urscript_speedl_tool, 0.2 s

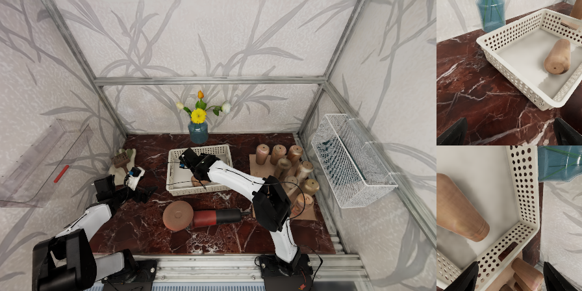R -54 714 482, 9 73 68, 14 -69 71, 72. L -334 751 408, 53 48 70, 80 -1 -59, 95. Camera 878, -1 76 65, 100 1 0

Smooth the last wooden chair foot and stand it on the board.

speedl(in_tool([-0.009, -0.030, 0.050, 0.54, 0.09, -0.52]), a=5) # right
rq_move(61) # right
speedl(in_tool([0.000, 0.000, 0.000, 0.00, 0.00, 0.00]), a=5) # left
rq_move(0) # left
